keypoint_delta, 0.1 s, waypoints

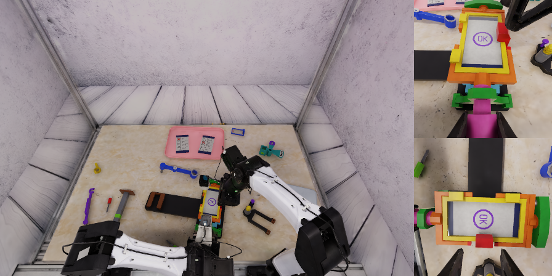R 50 747 366, -37 93 5, 15 1 99, 39. L -3 797 255, 13 60 79, 99 -1 -16, 28. Camera 892, 0 75 66, 100 0 0

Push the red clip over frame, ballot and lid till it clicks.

R504495499500501499503500508 L500499500494501501505500499
